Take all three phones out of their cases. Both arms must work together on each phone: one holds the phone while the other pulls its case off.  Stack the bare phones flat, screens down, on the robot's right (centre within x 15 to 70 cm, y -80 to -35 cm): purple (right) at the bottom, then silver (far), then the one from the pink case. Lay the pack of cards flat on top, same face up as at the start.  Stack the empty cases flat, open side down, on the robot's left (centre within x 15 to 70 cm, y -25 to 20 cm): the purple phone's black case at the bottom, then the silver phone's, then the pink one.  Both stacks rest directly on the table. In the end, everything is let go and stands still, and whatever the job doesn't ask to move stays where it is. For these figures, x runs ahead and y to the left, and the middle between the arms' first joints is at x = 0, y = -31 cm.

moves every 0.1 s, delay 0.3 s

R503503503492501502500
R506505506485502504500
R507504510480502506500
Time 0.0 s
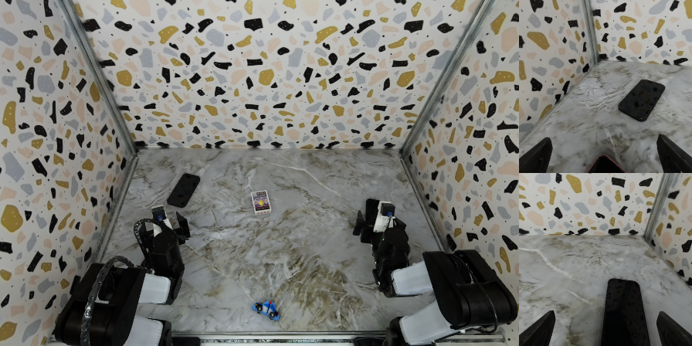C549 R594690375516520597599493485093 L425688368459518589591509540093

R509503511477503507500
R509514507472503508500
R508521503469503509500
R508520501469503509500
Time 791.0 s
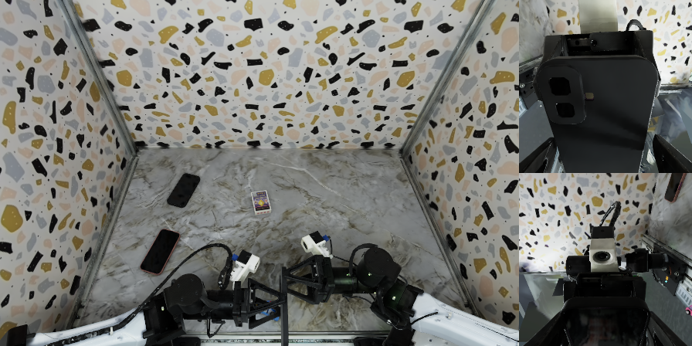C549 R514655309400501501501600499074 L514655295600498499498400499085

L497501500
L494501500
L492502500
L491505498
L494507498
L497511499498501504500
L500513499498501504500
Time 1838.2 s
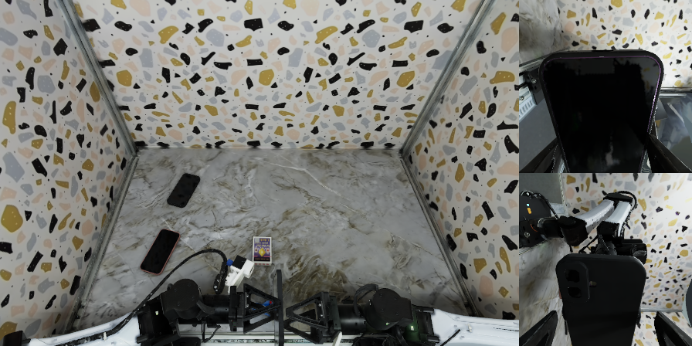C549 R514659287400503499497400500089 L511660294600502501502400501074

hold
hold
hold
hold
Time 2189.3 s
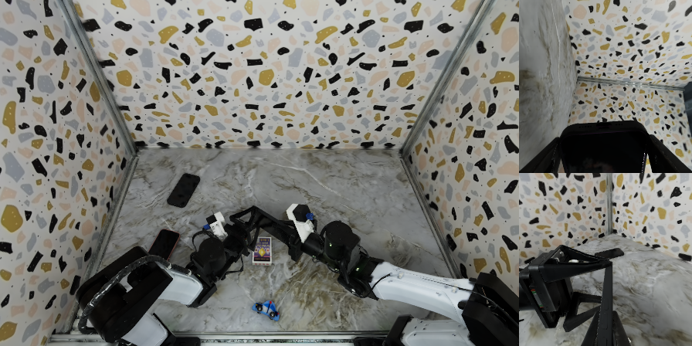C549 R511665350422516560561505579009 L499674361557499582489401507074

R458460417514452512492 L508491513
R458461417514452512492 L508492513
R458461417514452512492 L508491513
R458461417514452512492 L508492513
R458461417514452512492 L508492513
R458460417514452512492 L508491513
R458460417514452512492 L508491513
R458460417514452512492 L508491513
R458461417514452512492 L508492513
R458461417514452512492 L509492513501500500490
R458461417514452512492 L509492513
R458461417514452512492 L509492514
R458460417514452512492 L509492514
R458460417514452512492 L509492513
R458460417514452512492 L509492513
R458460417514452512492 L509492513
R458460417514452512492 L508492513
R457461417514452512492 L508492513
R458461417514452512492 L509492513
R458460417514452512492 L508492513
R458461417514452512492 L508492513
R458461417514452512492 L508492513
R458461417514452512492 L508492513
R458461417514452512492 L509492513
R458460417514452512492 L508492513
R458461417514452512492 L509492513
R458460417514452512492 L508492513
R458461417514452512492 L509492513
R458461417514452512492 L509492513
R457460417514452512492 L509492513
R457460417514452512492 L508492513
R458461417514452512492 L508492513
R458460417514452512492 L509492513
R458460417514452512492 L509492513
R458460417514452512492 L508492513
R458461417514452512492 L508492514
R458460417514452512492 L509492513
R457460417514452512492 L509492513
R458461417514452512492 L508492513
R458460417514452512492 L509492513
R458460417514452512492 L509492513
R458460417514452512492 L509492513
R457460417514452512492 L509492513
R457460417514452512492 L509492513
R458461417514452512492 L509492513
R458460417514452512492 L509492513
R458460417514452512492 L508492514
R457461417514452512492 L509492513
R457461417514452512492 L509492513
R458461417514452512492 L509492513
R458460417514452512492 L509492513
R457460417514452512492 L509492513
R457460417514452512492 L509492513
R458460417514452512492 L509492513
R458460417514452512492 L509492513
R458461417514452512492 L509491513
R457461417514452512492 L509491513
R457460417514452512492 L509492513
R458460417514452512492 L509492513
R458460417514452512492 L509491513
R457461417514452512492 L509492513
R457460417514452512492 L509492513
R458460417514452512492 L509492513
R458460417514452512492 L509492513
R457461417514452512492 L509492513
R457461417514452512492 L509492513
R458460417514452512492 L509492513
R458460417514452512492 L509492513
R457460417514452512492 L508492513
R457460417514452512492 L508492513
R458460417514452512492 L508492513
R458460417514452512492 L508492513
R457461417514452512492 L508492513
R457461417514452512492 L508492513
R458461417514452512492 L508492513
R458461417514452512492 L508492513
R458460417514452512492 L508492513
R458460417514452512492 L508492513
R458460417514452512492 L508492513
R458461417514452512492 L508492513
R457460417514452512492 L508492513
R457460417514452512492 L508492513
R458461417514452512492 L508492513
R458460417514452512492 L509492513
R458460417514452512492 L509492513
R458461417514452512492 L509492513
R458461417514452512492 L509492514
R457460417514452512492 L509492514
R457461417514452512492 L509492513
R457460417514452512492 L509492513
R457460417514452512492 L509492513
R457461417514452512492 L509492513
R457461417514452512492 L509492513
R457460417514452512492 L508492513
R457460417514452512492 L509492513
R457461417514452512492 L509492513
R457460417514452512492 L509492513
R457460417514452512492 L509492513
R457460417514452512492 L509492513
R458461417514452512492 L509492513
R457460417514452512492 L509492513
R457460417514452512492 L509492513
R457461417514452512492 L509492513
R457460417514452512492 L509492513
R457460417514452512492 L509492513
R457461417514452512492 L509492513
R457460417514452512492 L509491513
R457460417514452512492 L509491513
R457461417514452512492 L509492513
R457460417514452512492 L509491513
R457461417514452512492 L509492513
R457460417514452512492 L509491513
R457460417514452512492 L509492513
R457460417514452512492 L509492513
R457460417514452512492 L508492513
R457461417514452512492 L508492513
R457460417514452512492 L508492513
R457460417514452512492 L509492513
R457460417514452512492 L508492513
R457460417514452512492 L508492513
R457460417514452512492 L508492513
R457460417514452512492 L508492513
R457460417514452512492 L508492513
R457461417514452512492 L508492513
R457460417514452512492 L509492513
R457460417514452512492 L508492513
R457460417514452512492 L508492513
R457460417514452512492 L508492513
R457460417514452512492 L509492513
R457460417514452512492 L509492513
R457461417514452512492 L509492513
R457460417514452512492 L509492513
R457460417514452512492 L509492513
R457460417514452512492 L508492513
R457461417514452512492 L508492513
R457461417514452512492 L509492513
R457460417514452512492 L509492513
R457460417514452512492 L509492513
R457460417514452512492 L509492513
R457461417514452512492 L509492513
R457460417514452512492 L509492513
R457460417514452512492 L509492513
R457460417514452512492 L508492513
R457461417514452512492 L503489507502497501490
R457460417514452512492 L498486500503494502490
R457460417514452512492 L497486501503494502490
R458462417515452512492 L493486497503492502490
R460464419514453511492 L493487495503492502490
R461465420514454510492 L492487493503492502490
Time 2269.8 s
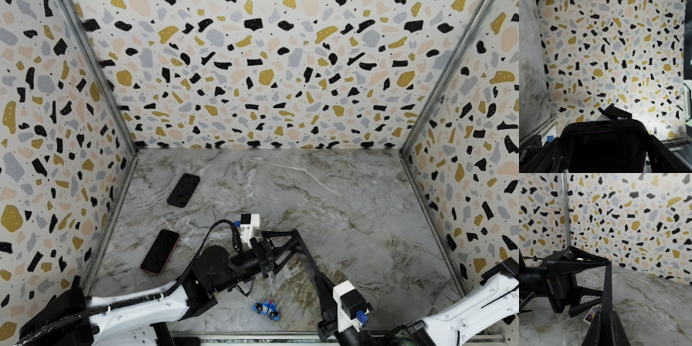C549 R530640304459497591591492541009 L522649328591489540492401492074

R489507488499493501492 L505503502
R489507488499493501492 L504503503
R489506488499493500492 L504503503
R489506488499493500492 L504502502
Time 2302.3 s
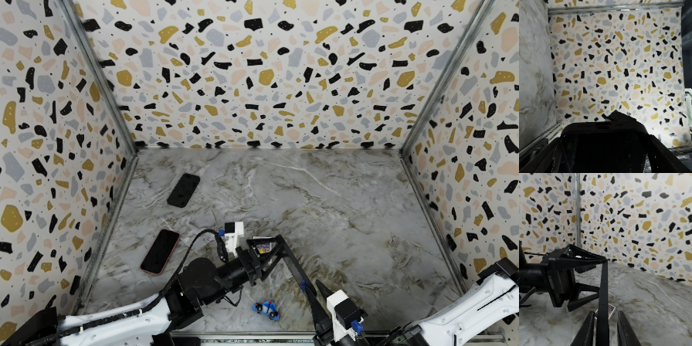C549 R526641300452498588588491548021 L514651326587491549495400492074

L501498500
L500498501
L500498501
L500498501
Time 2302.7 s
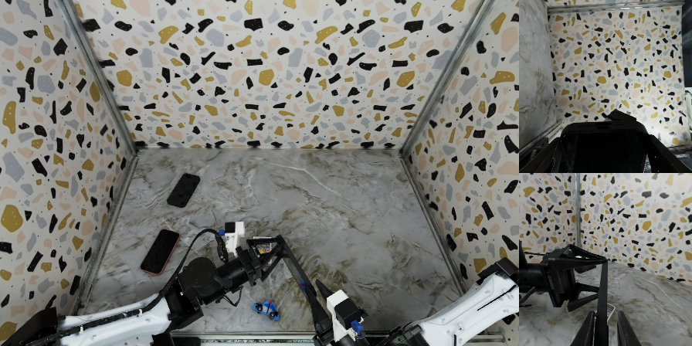C549 R526641300452498588588491548021 L514651326587491548495400492074

hold
hold
hold
hold
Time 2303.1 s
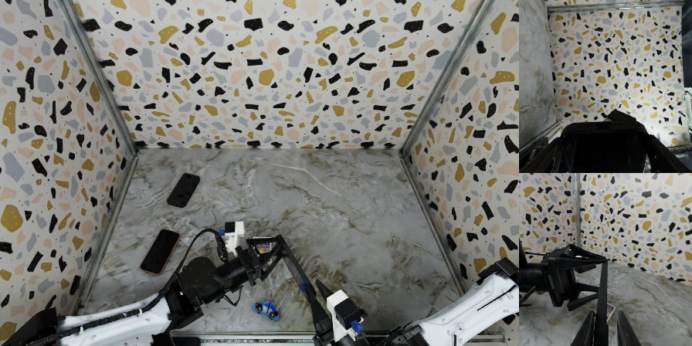C549 R526641300452498588588491548021 L514651326587491548494400492074

hold
L500497503
L500495505
L500493508
L500493508
L501497505
hold
L502502499
L501502499
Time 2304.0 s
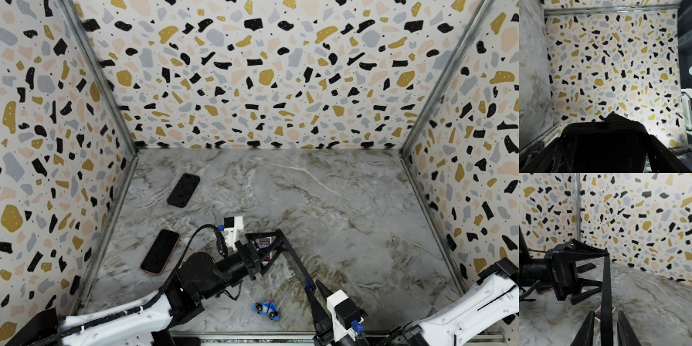C549 R526641300452498588588491548021 L513648329587489548493401491074

L501502500
L501502500
L500503500
L500504500
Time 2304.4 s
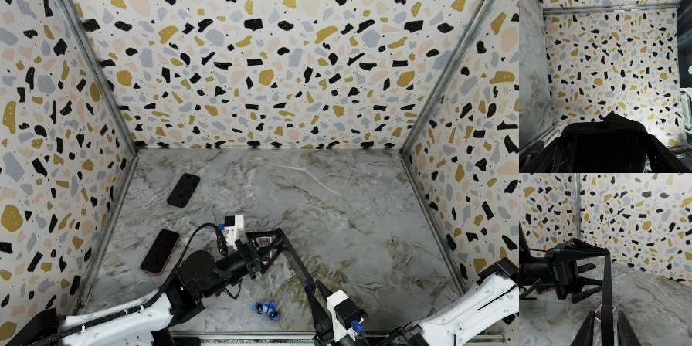C549 R526641300452498588588491548021 L514648329587489548493401491074

L500504500
L500502500
hold
hold
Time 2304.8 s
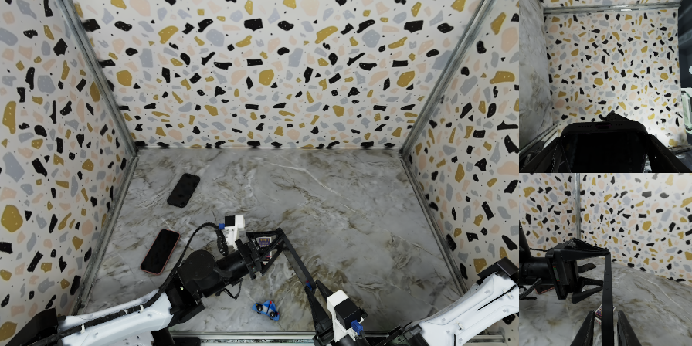C549 R526641300452498588588491548021 L514648329587490548493401492074

hold
hold
hold
R500500500500500500479
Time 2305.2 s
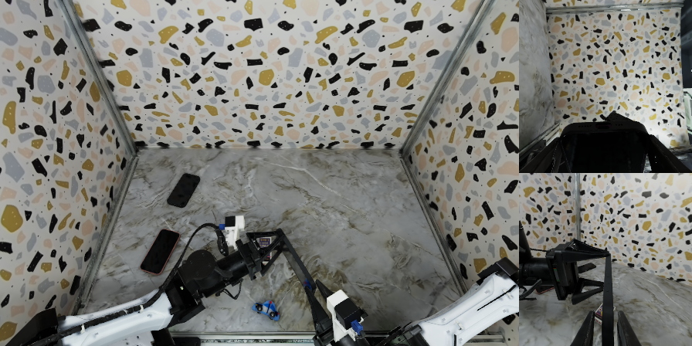C549 R526641300452498588588491548021 L514649329587491548494400492074

R500500500500500500479
R500500500500500500492
R499500500500499500493
R499500499500499500493
hold
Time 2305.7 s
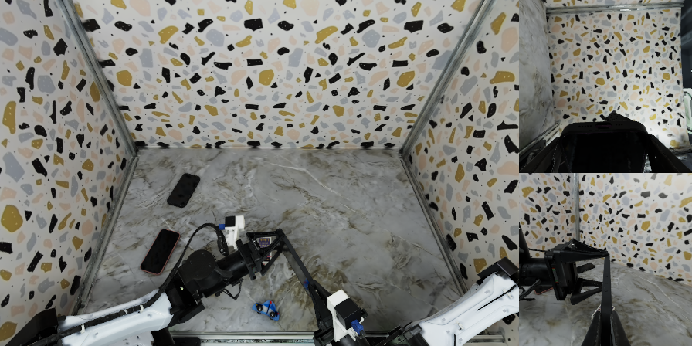C549 R526641300453498588588491547009 L514649329587491548494400492074

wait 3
L504499502501502500490
L507499504501503500490
L509499505501504500490
R499502500 L508499504501503500490
R497502499 L507500504
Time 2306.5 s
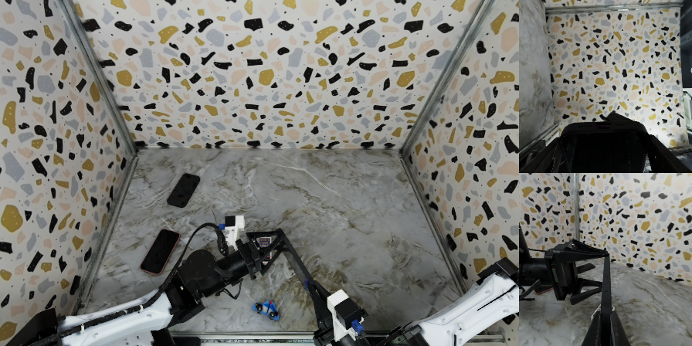C549 R526641300453498588588491546009 L514649329588491547494400492074

R496502498499497500493 L507500504500502500490
R496502498499497500492 L507500505
R495503497499497500492 L507500504
R494503496499496500492 L507500504
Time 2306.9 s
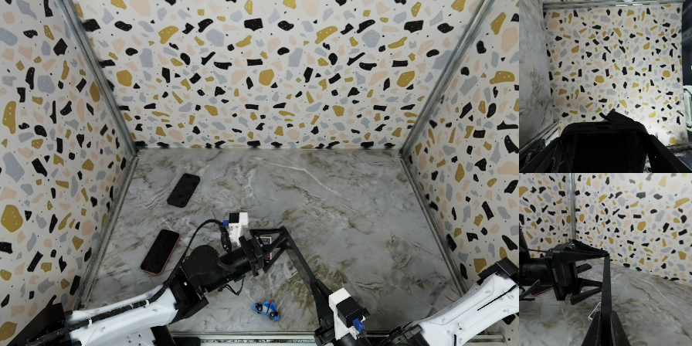C549 R527641301456497590589491544009 L516648330589491545494401492074

R494502495499496500493 L508498504
R493501495500496500492 L507497503
R493500494500496500492 L506497503
R493499494499496500492 L504497503
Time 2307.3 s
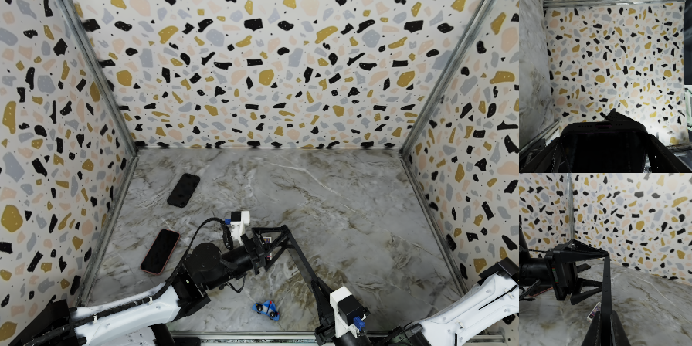C549 R528641302456497590590492543009 L517649331589492544494400493074

R493499494499496500492 L504497503
R493499494499496500493 L504497502
R493499494499496500493 L504497502
R493499494499496500493 L504497502
R493499494500496500492 L503497502
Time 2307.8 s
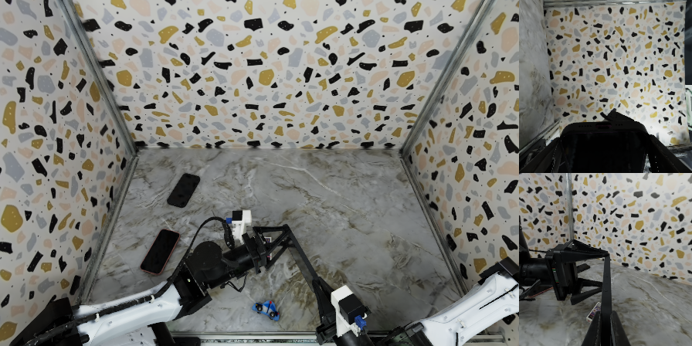C549 R528641302457497590590492543009 L518649331590492544494400493074

R492498494500496500492 L503497502
R492498494500496500493 L503496502
R492498494500496500493 L503497502
R492499494499496500492 L503497502
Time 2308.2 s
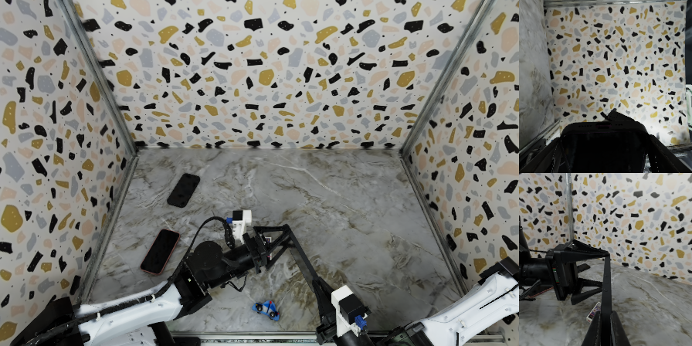C549 R529641302457497590590492543009 L518649331590492544495400493074

R493500494499496500493 L503498502
R493501494499496501493 L503499502
R493501494499496500493 L502499502
R493501494499496500493 L502499502
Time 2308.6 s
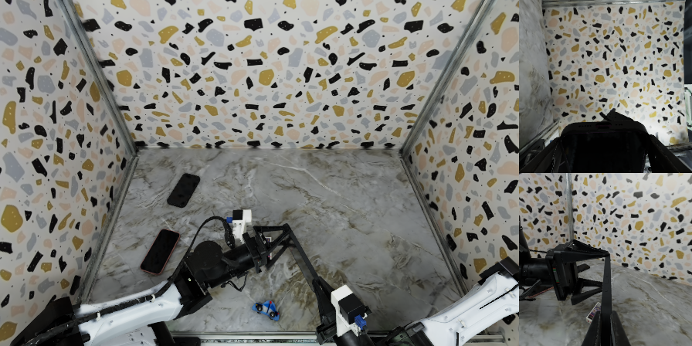C549 R528641302457497590590492543009 L518648331590491544494400493074

R493500494499496500493 L502499501
R492500494499496500492 L502498501
R492500493499496500493 L502498501
R492500493499496500493 L502498501
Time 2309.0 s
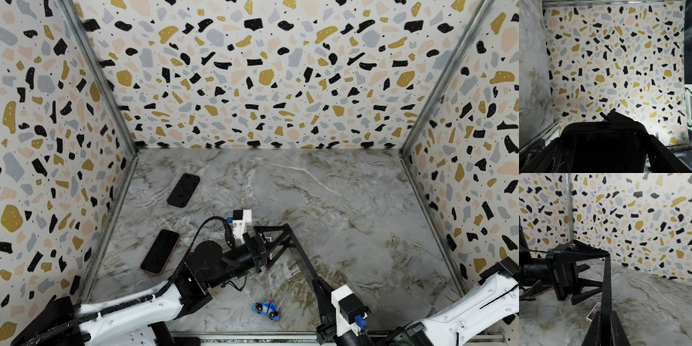C549 R529641302457497590590492543009 L518648331590491544494400493074

R493500494499496500492 L502498501
R493500494499496500493 L502498501
R493499494499496500492 L502498501
R493499494500496500492 L502498501
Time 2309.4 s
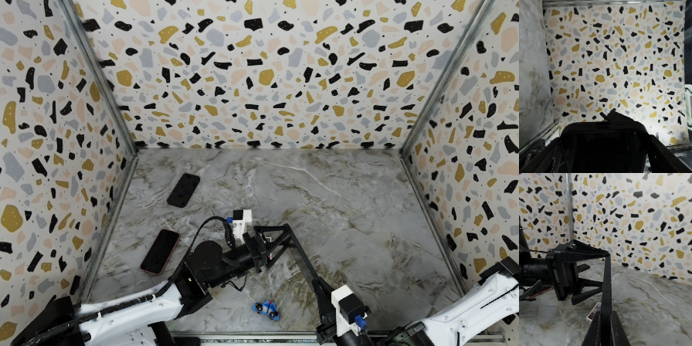C549 R529641302457497590590492543009 L518648331590491544494400493074

R493499494500496500493 L502498501
R493499494499496500493 L502498501
R493500494499496500492 L503498502501501500490
R493500494499496500493 L504498503
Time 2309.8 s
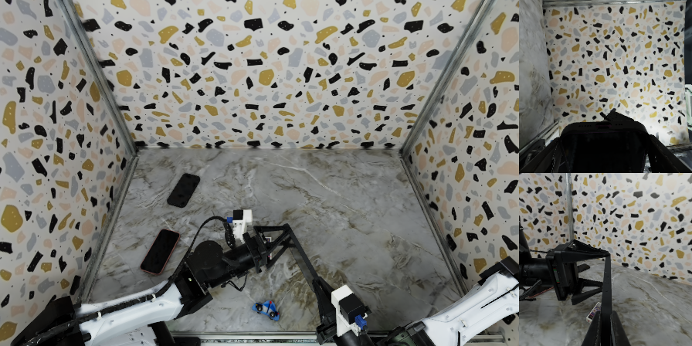C549 R529641302457497590590492543009 L518649331590491544494400493074

R493500494499496500493 L505498503
R493500494499496500492 L506498503
R492500493499495500493 L505498504500501500490
R492500493500495500493 L506497504
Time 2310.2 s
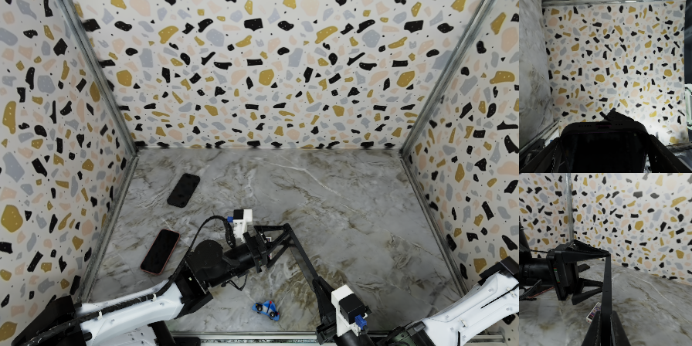C549 R529641303457497590590492543009 L518648332590491543494400493074

R492499492500495500492 L506497504
R491500492500495500492 L506497504
R491501492500495500492 L505498503
R491502492500495500492 L504500503
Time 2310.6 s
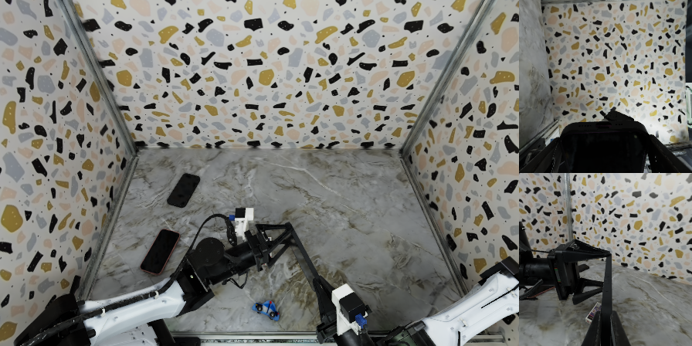C549 R529641303457497590590492542009 L519648332591492542494400493074

R492504492499495500492 L503501503
R492505492499495500492 L503502503
R492505492499495500492 L503503503
R492505492499495500492 L503503503
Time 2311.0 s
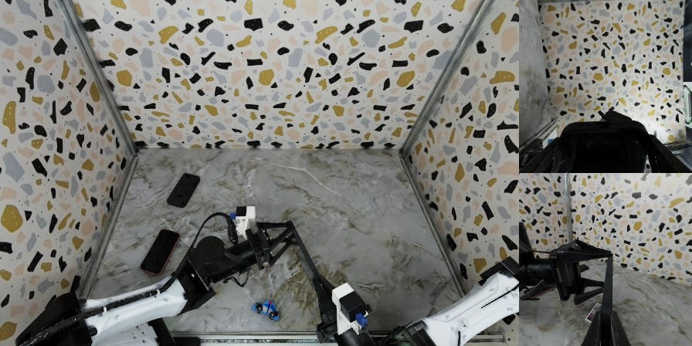C549 R529640303458497590590492542009 L520647333591490541493401492074

R492505492499495500492 L503503503
R492505492499495500492 L503502503
R492504492500495500492 L503502502
R492504492500495500492 L502501502
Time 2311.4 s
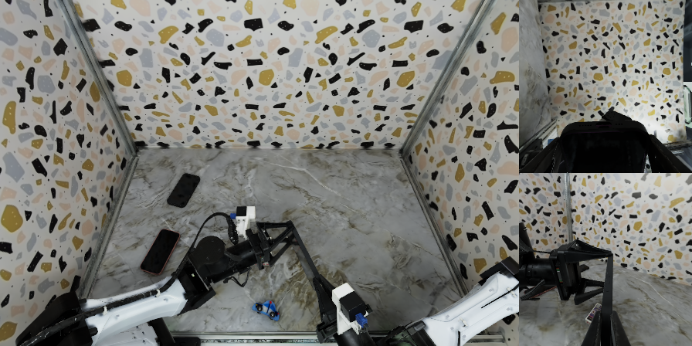C549 R529640303458497590590492542009 L520647333591491541493401493074

R492503492500495500492 L502501502
R492503492500495500492 L502501502
R492504492500495500492 L502501502
R492504492500495500492 L502502502
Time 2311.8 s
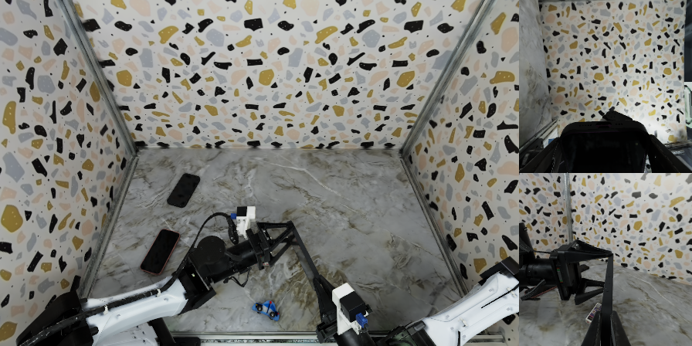C549 R529640303458497590590493542009 L520647333591491541493400493074

R492505492499495500492 L502502502
R492505492499495500492 L502502502
R492505492499495500492 L502503502
R492505492499495500492 L502503502
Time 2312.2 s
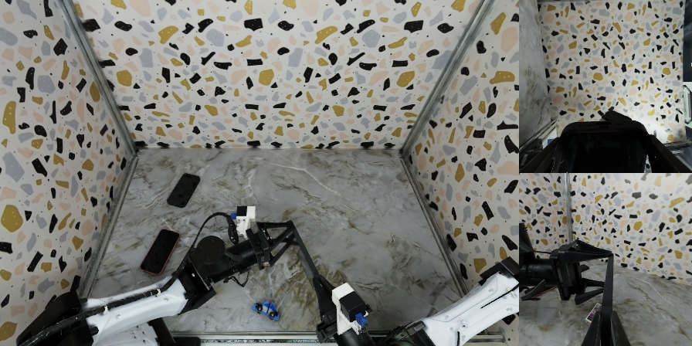C549 R529640303458497590590492542009 L520647333591490541493401493074

R492505492500495500492 L503502503
R492504492500495500492 L504501504500500501490
R492504492500495500492 L505501504
R492504492500495499492 L506501505
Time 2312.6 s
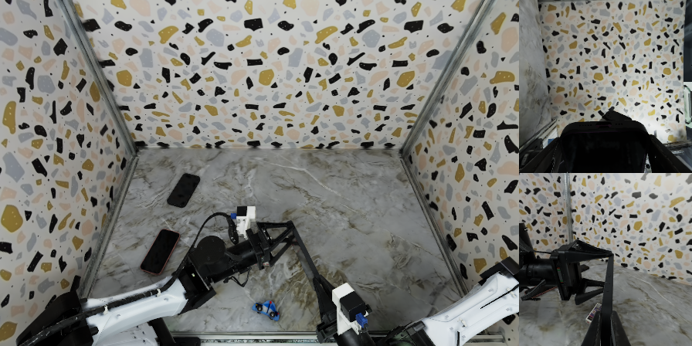C549 R529640303457497590590493542009 L520647333591491541493401493074

R492504492500495499492 L506501505
R492505492500495500492 L506501506500500501490
R492505492500495499492 L505502505
R492505492500495499492 L504502504
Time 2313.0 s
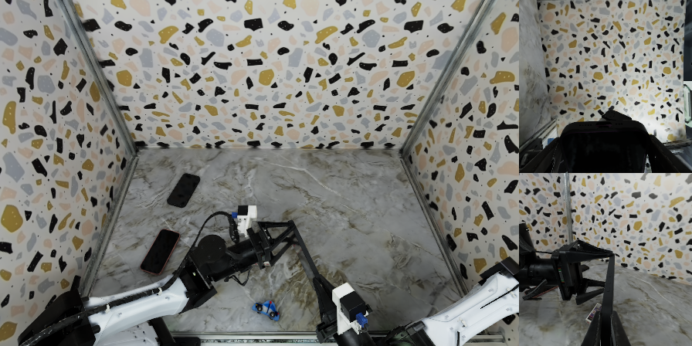C549 R529640303458497591590493542009 L520647333591490540493401493074

R492506492500495499492 L503503504
R492506492500494499492 L503503504
R492506492500494499492 L503503504
R492506492500495499492 L503503504
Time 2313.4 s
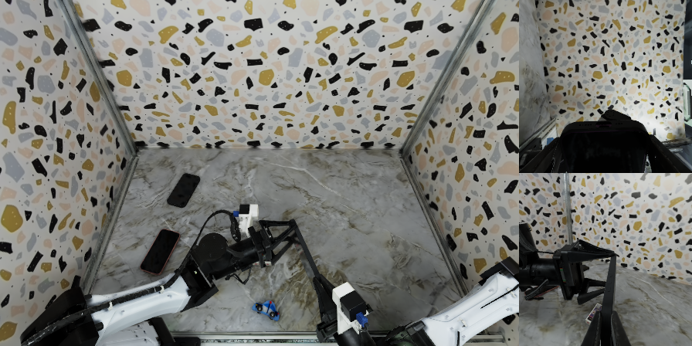C549 R529639303458497591590493542009 L521647333592490539492401493074

R492506492500495499492 L502503504
R492506492500495499492 L502503504
R492506492500495499492 L502503504
R492506492500495499492 L502503504
R492506492500495499492 L502503504
R492506491500495499492 L502503504
R492506492500495499492 L502503504
R492506492500495499492 L503503504
R492506492500495499492 L504503505
R492506492500495499492 L505503506
R492506492500495499492 L506503506499499502490
R491506491500494499492 L506502506
R491506491500494499492 L506503507
R491506491500494499492 L505503506
R491507491500494499492 L504503506
R491507491500494499492 L503503505
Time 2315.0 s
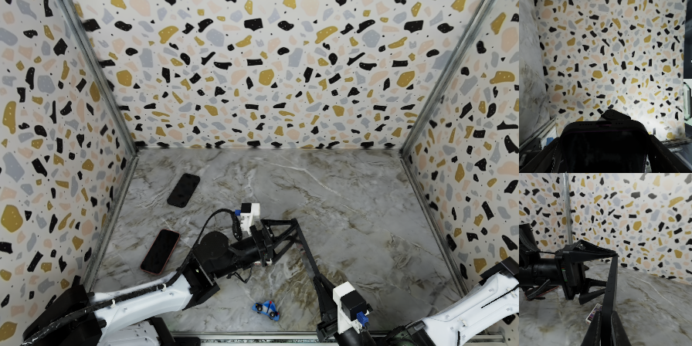C549 R529639303458497591591493542009 L522646334592490538492401493074

R491507491500494499492 L503503505
R491507491500494499492 L503503505
R491507491500494499492 L503504505
R491507491500494499492 L503503505
R491507491500494499492 L503504505
R491507491500494499492 L503504505
R491507491500494499492 L503504505
R491507491500494499492 L503504505
R491507491500494499492 L502504505
R491507491500494498492 L502504505
R491507491500494499492 L500504504
R491507491500494499492 L499504503499498502490
R491507491500494498492 L497505501499497502490
R491507491500495498492 L495505500499497501490
R491507491500495498492 L493506499500496501490
R491506491501495498492 L492505498500496501490
R491505491501495497492 L490505497500495500490
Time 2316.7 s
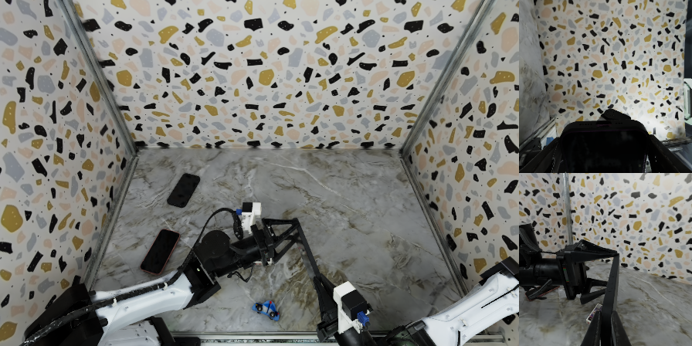C549 R529639303458497591591494542009 L523646334592491538493401493074

R492505492501495497492 L490504496500495500490
R493504493501495497492 L489504496501495499490
R494504494501496497492 L488504496501495499490
R495503496501496497492 L487504495501495499490
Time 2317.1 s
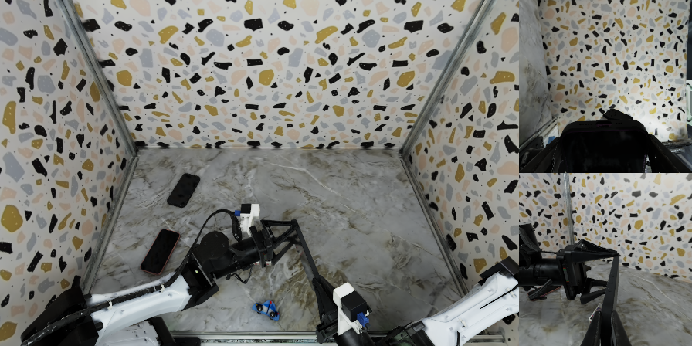C549 R528640303457497590590496543009 L522647333592492539494400493074

R496503497501497497492 L487504495501495499490
R497502499501498497492 L486504495501495499490
R499501500501499497492 L486504495501495499490
L486504495501495499490
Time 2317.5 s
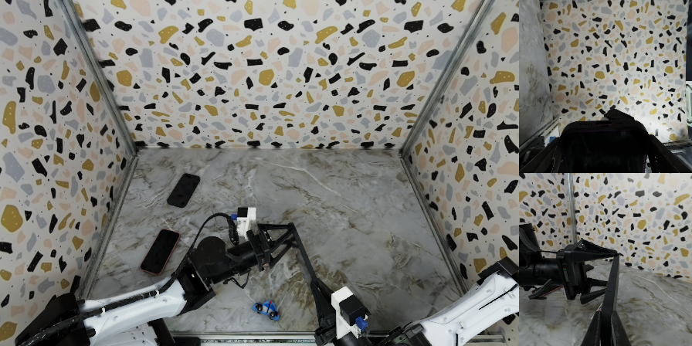C549 R527640301455497589589495545009 L520648331591492541494400493074

R502501502 L486504495501495499490
R503501502501502498492 L486504494501495499490
R504501503502503498492 L488504495501496499490
R505501504502504499492 L490503496501497499490
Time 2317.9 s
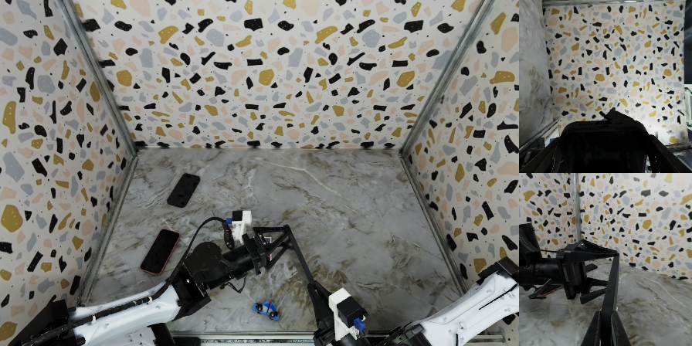C549 R526641300452498588587495548009 L517648330590492544494400493074

R506500505502504499492 L493503498
R506500504502504499492 L494503498
R506501505501504499492 L494504498
R506501505501504500492 L494505498
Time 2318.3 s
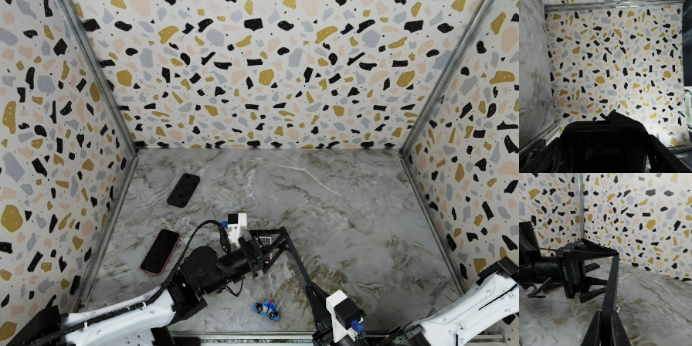C549 R525641299450498586586494550009 L515648329588491546495400492074

R506501505501504500492 L495504499
R506501504501504500492 L497503499
R507499504500505500492 L499502499
R507498504500504501492 L499502499
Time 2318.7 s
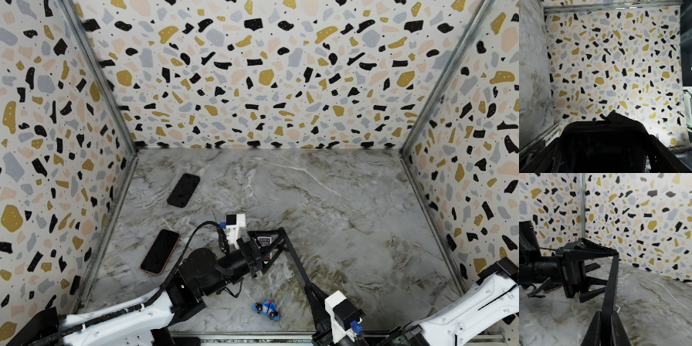C549 R524641299449498586586492551009 L514648329588491547494401491074

R506498504500504501492 L500501499
R506498504500504501492
R506498504500504501492
R506498503500504501492
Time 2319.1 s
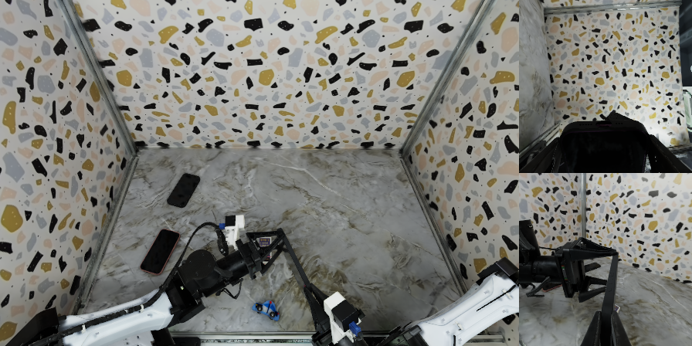C549 R524642299448498586585491551009 L514649329588490547494401491074

R506498503500504502514
R505498503500504502513
R505497503500504502510
R502497501498501504500
R501497501498501504500
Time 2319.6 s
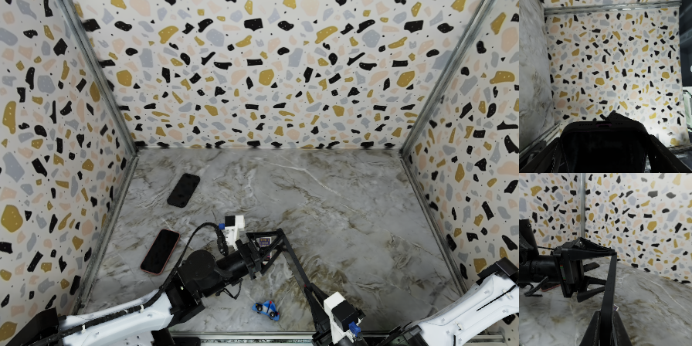C549 R525642300450498587586489550016 L514648329587490547493401491074

R501498501498501505500 L501502500
R501498500498501504500
R501498500498500503500 L501502500
R501498500 L500502501
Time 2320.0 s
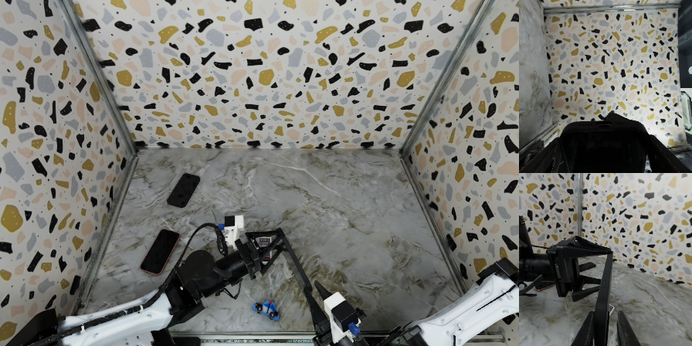C549 R525642300451498587587488548021 L514648329587490548493401492074

R501498501 L500502501
R501498501 L501502500
R501498501 L501502500
R500497500 L501502500
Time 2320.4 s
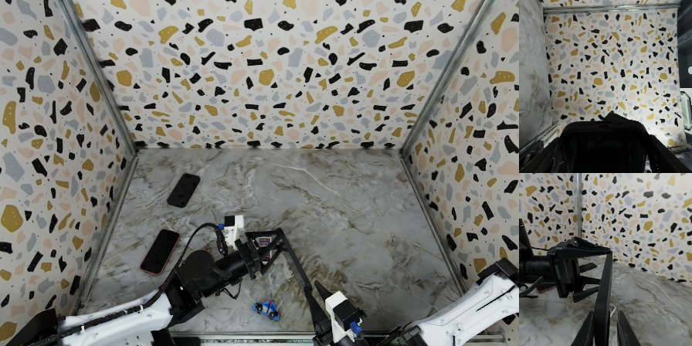C549 R525642300451498587587491548021 L514648329587489548492401492074

R500496500
R500496500
R500496500
R500497500
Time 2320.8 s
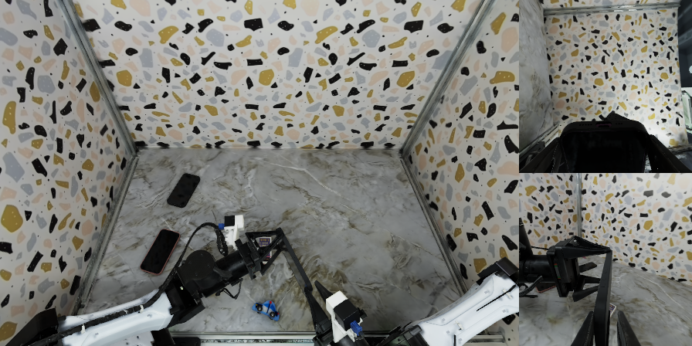C549 R526642300451498587587491548021 L514648329587490548493401491074

R500497500
R500498500
R500498500
hold
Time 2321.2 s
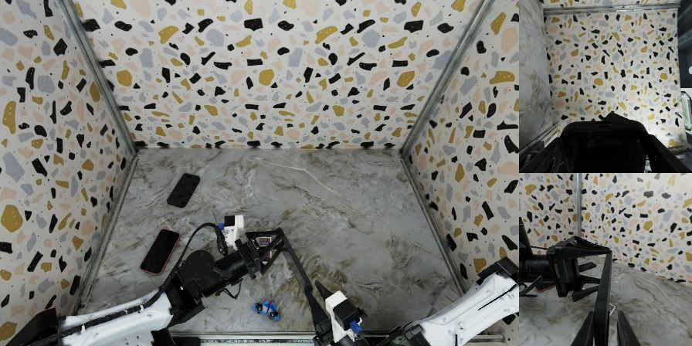C549 R526642300451498587587490548021 L514648329587490548493401492074

hold
L503502496
L505502492
L505502490
R499501499 L505502489
